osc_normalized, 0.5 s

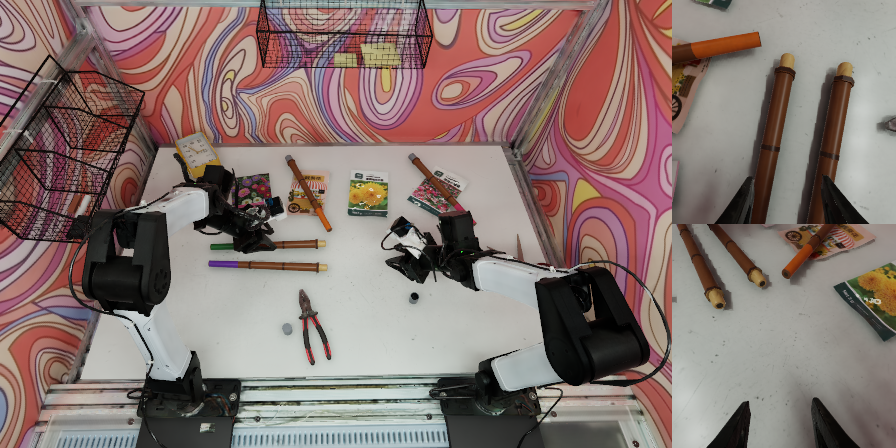R 300 -133 75, 41 66 -63, 85 -53 1, 43. L 349 168 71, 10 -63 -77, -98 -21 5, 44. Camera -144 14 854, 57 -1 -82, -1 -100 1

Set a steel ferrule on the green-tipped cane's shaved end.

[-0.235, -0.190, -0.017, 0.014, -0.016, 0.141, 0.06, 0.096, 0.054, -0.141, -0.028, -0.033, -0.091, 0.05]
